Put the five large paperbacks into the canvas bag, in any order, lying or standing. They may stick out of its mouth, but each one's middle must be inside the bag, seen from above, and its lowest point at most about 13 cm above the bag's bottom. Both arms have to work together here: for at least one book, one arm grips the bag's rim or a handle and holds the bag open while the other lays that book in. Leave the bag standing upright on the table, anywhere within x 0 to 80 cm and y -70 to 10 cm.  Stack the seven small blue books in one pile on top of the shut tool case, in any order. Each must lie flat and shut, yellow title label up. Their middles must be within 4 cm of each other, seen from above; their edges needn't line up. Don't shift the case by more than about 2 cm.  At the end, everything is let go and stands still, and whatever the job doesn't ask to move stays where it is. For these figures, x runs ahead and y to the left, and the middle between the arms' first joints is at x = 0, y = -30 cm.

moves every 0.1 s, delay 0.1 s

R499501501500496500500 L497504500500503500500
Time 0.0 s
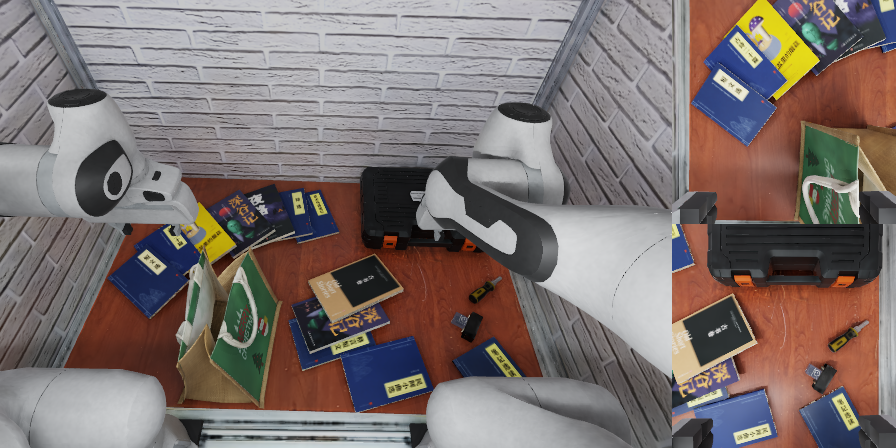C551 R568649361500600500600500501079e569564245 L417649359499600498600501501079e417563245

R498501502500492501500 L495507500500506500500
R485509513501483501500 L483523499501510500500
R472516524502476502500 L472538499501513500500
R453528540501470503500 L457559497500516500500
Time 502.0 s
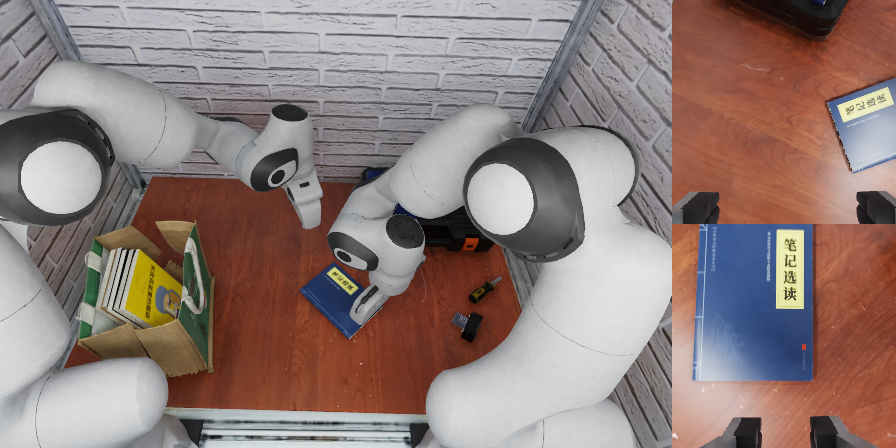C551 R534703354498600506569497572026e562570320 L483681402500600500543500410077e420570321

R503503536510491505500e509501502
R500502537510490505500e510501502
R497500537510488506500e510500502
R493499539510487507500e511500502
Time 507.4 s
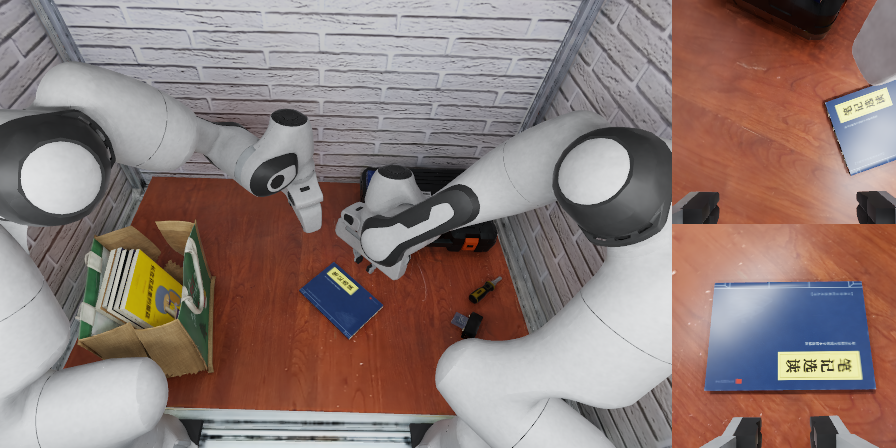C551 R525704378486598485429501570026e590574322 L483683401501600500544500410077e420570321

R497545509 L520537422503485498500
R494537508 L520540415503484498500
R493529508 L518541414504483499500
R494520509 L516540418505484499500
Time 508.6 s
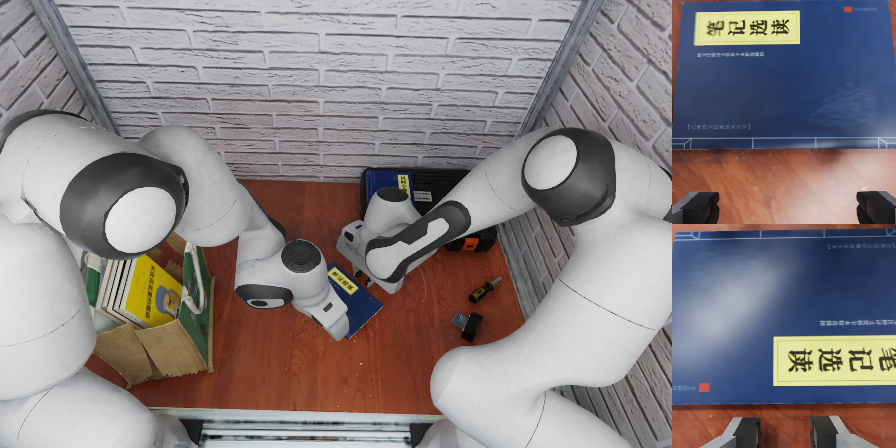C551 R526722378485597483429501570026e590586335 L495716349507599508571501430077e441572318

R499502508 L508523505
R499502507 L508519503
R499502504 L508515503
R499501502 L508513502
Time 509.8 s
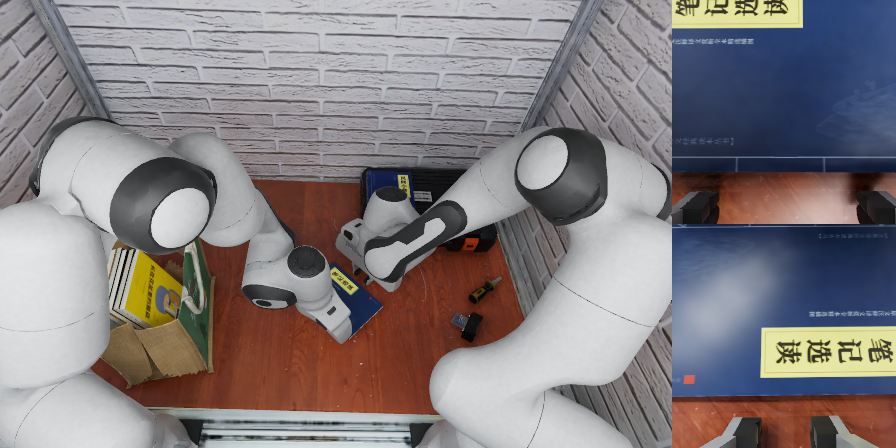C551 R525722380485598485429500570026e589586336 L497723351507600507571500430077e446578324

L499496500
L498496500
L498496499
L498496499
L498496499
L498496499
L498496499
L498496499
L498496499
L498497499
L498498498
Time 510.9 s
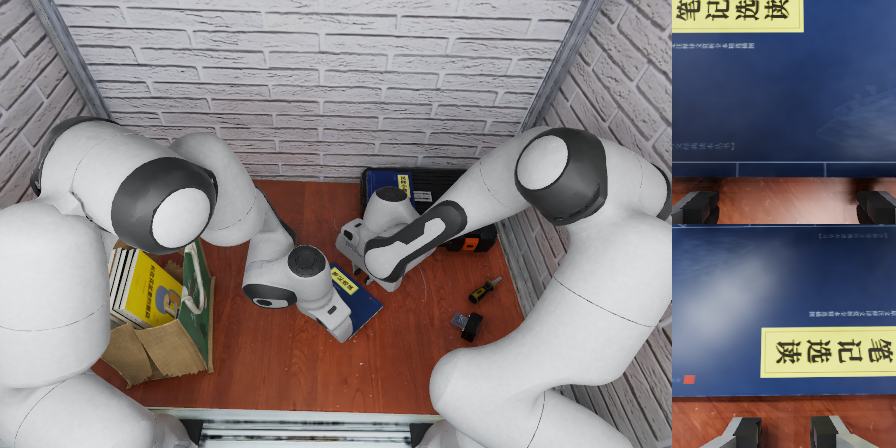C551 R525722380485598485429500570026e589586336 L498723351507599508571500430077e446578324

L498499498
L498500499
hold
hold
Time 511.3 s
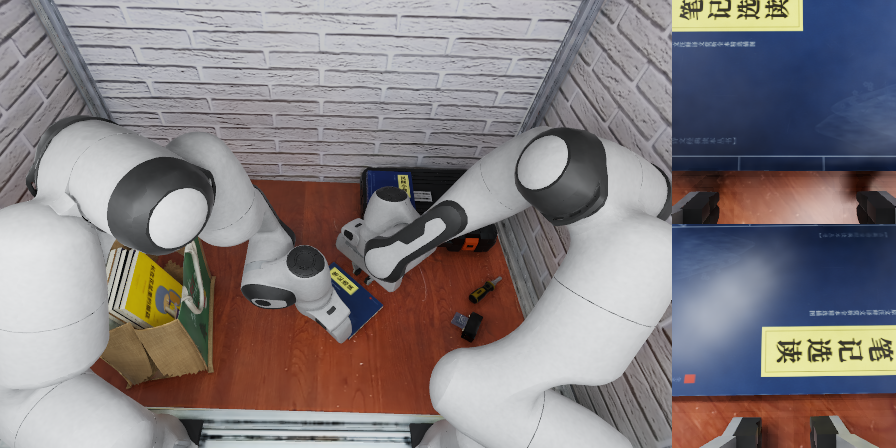C551 R526722380485598485429500571026e589587336 L497722351507599508571500430077e445577323

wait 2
R499501499 L500502501
R499502499 L501503502
R498503499 L501504502
R498504498 L502505502
R498505499 L502506502
R499505499 L503508501
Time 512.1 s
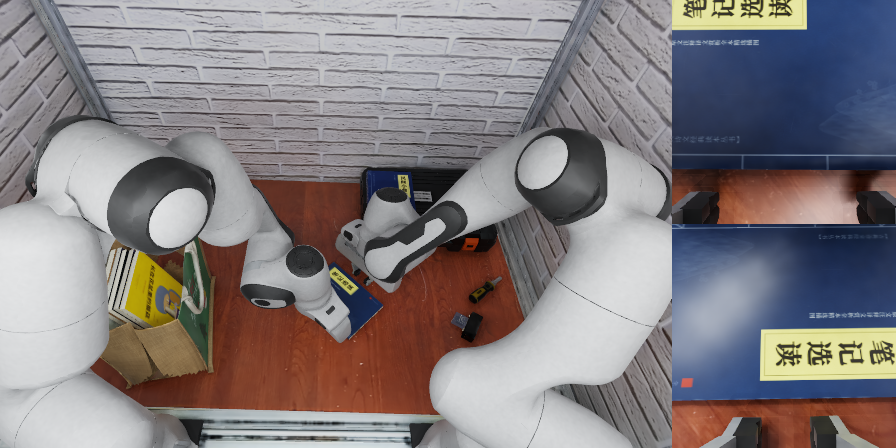C551 R525723380484598485429500571026e589587336 L497722351507599508571501430077e445577323

R500505499 L504508501
R500505500 L505509500
R500505500 L506509500
R500505501 L506510500
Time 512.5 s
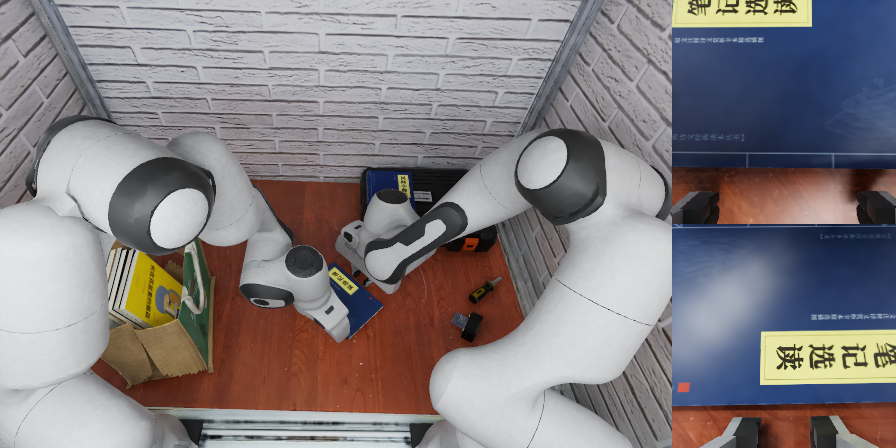C551 R525724380484597484429499571026e589588337 L496723351506599508572501430077e445577323

R500505501 L506510501
R500504501 L506510501
R499503501 L507509501
R499503502 L507509501
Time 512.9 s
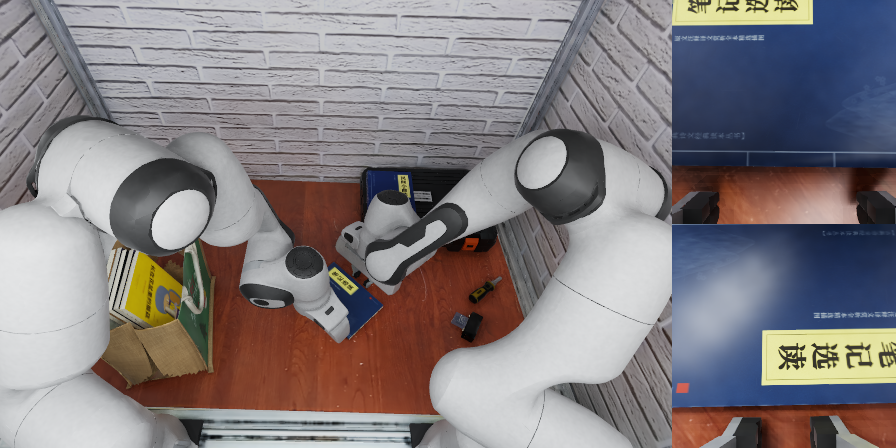C551 R525724379483597484429499571026e590588337 L496723351506599508572502430077e446577323

R499502502 L507509500
R499502502 L507509500
R499502502 L507509501
R499502502 L506509501
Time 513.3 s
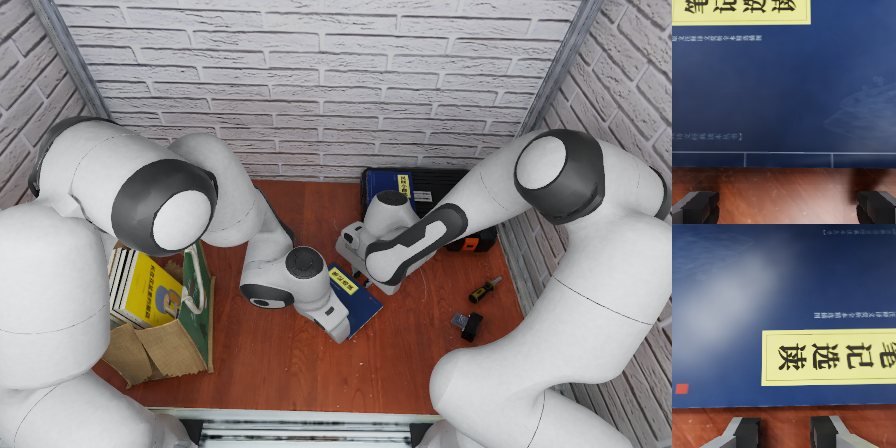C551 R525724379484597485430499571026e590588337 L496723351506599508571501430077e446578323

R499502502 L504507502
R499502502 L502504502
R499502502 L501502501
R499502502 L501502501
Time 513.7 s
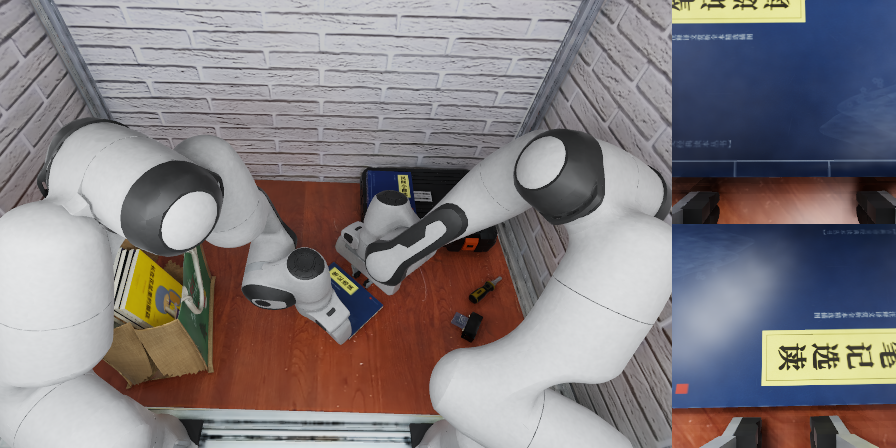C551 R525724379484597485430499571026e590588337 L497725351507599508571500430076e447579324

R499501502 L501501501
R499501502 L501500501
R499501502 L502499503
R499501502 L503499504
R499501502 L505499505
R499501502 L506499506
R499501502 L507499507
R499501502 L506499506
R500500500500500500500 L500500500500500500500
hold
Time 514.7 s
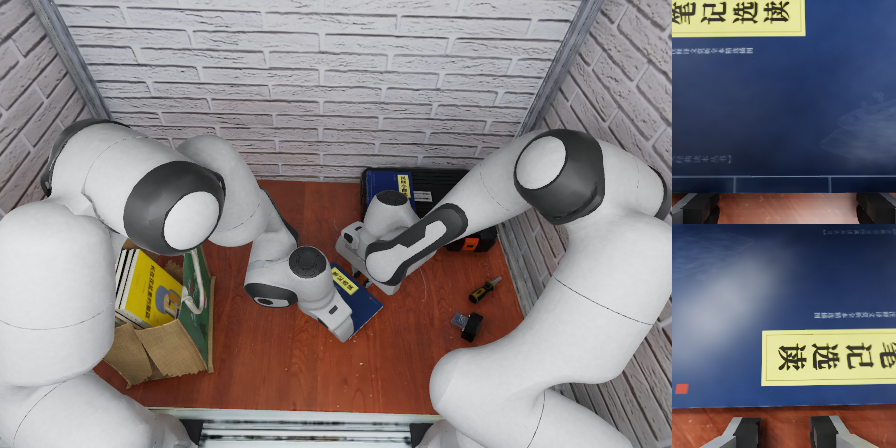C551 R525724379484597485430499571026e590588337 L499725352508599508571500429076e447580325

R500499500
R501498499
R501497499
R501496499
R501495499
R502495498
R502494498
R502493498
R502493498
R502493498 L500500500e499499500
R502493498 L501499501499499501500e496499501
R502493498 L501498502e495499502
R502493498 L501498502e495499502
R503493498 L501498502
R504494497 L501498502
R504495497 L501498502
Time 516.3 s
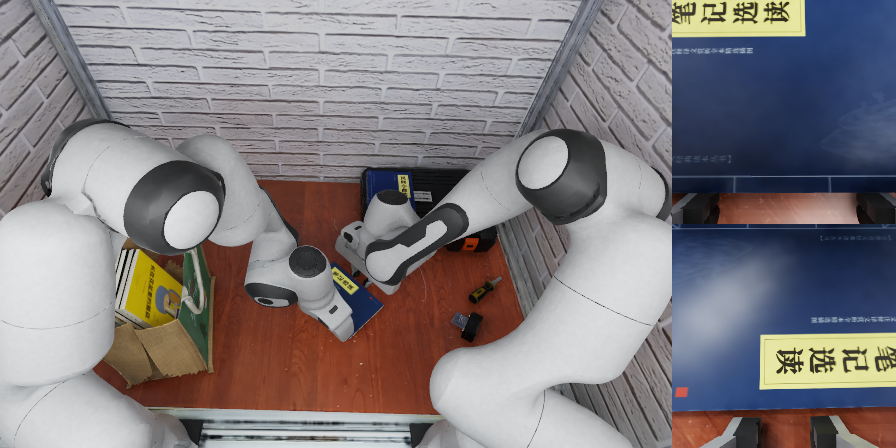C551 R525724379483597485430499571026e590588337 L499725352508599508571500430076e447580325

R503496498 L501498502
R502498499 L500498502
hold
hold
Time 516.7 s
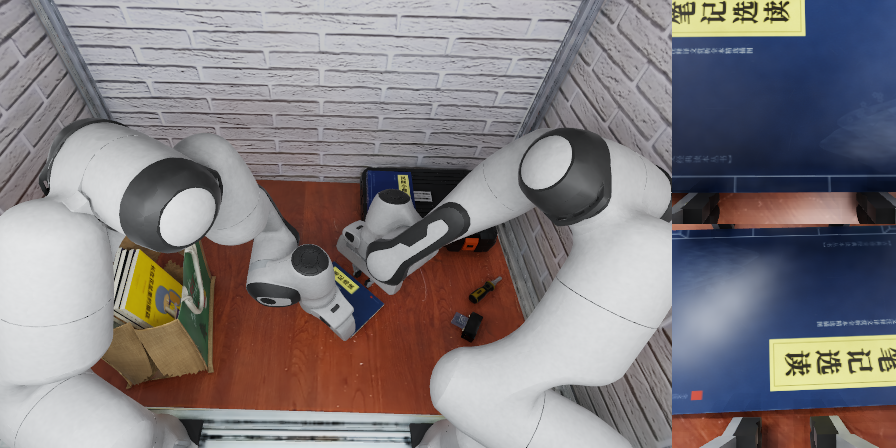C551 R526722379484597485430499571026e590586336 L499724353507599507572500430076e446580326

hold
hold
hold
hold
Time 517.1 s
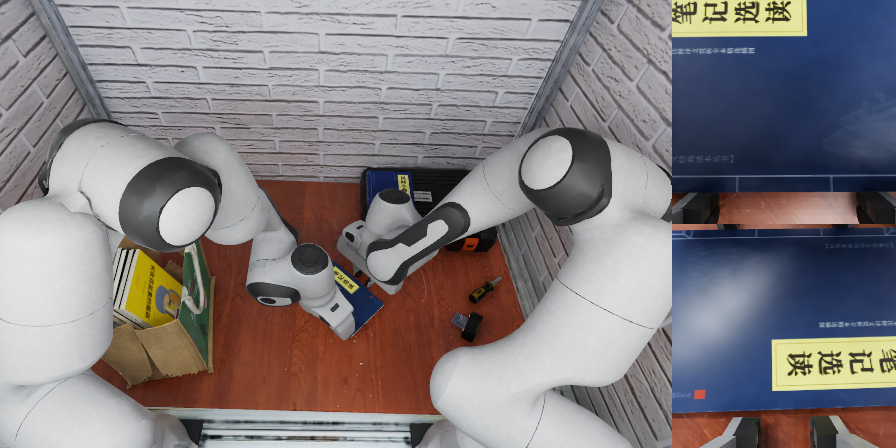C551 R526722379484598485430499571026e590586335 L499724353507599507572500430076e446580326

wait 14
R499502502e500503502
R498505504500499499500e498505505
R497507505e497507507
R497506504e498506506
R497505503
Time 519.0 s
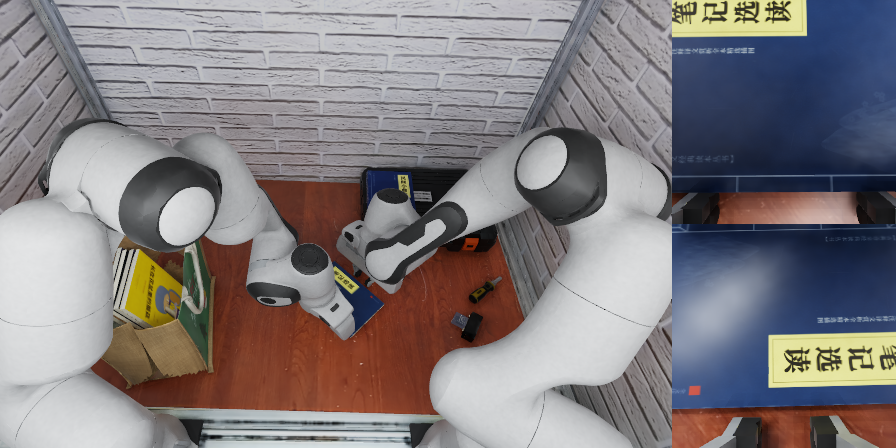C551 R526723379485598485429500571026e589586336 L499724353507599507571500430076e446580326

R498503502
R500502501
hold
hold
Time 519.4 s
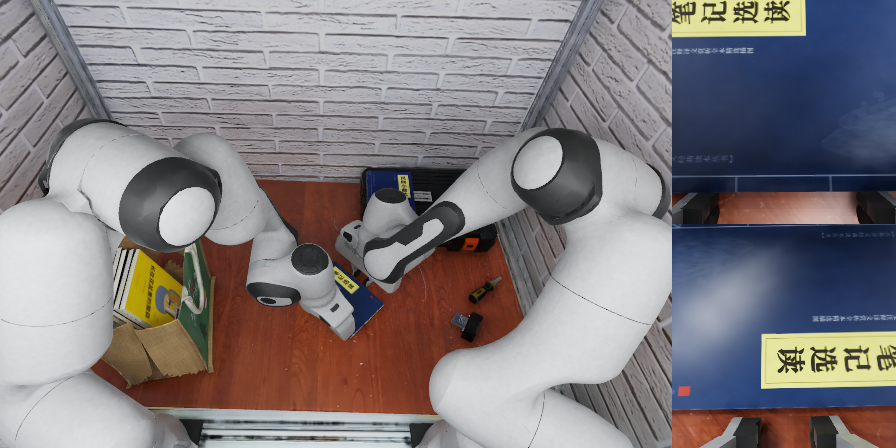C551 R525724380485598485429500570026e588587337 L499724353507599507571500430076e446580326

R499502499 L501499502
R498502499 L503499504
R499502499 L503499504
L503500503
R496500497 L505499504
R492500493500499500500 L507499506501500499500
